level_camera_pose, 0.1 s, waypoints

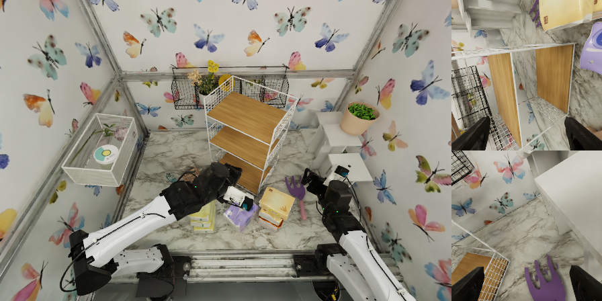R 374 682 418, 10 32 94, 88 41 -24, 89. L 28 593 350, 54 57 61, -38 82 -43, 74. Camera 878, -1 77 63, 100 1 0
R593671354510532594588541476089 L507648337554557561462582457074

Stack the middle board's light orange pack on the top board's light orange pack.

done
